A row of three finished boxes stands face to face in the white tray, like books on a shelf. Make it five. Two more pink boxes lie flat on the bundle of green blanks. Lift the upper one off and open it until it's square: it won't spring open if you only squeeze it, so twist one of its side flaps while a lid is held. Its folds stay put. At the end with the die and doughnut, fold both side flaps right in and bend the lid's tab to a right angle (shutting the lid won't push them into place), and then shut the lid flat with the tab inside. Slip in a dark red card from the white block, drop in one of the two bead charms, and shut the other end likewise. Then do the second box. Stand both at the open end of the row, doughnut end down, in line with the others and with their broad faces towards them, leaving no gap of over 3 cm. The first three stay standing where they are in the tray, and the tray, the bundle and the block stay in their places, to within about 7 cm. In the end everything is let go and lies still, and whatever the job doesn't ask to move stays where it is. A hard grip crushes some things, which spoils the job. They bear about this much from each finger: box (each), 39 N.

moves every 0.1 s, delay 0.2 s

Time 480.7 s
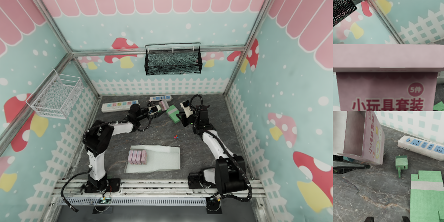C553 R516682379438539568576511564024 L493677395588496548541556428064

R515504503512514493500 L503528500484492494500
R511503502510511494500 L503527499487494496500
R507496502509508496500 L503527499486493495500
R505493502507505498500 L503527499485493494500
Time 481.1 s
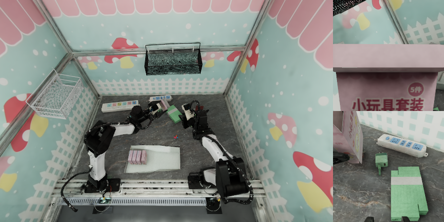C553 R520685380449538577584502555024 L494679395584496554550544425064

R503493500506503499500 L504528498485493494500
R501494498505501499500 L504530497484493494500
R501496497504501499500 L503530498484492493500
R500496497504501499500 L503529498483492493500
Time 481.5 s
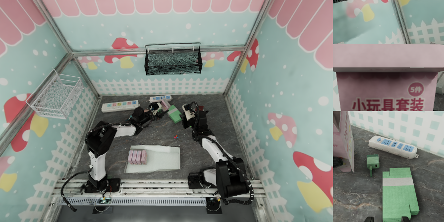C553 R521685381452536580585499552024 L495681395581497559556533424064

R500497498503501500500 L502527499469494480500
R499497499 L500524498456497468500
L499524499444498457500
L499523498439500452500
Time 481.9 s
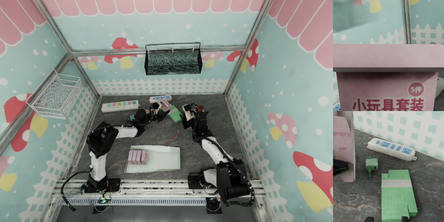C553 R521684381453534581586497551024 L496682395577498564564509423064

L500523497436500449500
L500523496434501447500
L501524496434501446500
L501523496433502446500
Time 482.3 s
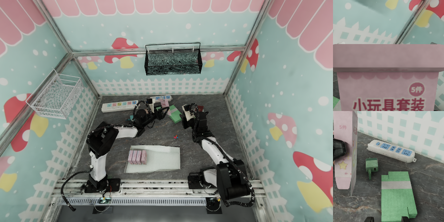C553 R521683381453533582586496551024 L496682396576498565547433443064

L501523496434502446500
L501523496434502446500
L501523496451501462500
L501523496469501477500
